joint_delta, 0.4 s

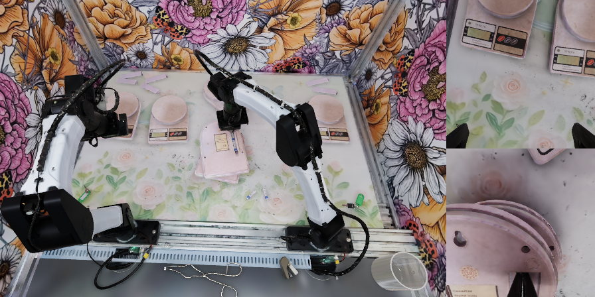R joints 38 133 118 -73 2 27, 363 -20 82, 6 -1 -100, 19 -98 2, 3. L joints 12 69 64 -60 0 1, 266 362 194, 40 8 -91, 21 -98 0, 93. Camera -167 -12 842, 51 2 -86, 4 -100 0

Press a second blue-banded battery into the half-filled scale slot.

R501487561434500501499 L500500500500500500501
